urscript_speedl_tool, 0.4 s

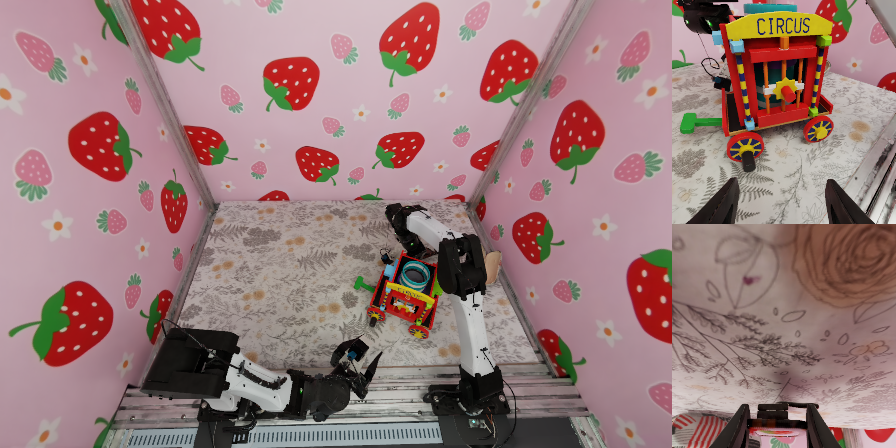R 311 829 595, 45 89 11, -31 4 95, 38. L 95 730 229, 67 19 71, 73 -1 -68, 57. Camera 863, 1 74 67, 100 -1 0

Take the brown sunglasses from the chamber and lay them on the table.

speedl(in_tool([0.000, 0.001, -0.001, 0.00, 0.00, 0.00]), a=5) # right
rq_move(169) # right
speedl(in_tool([0.000, 0.000, 0.000, 0.00, 0.00, 0.00]), a=5) # left
rq_move(102) # left
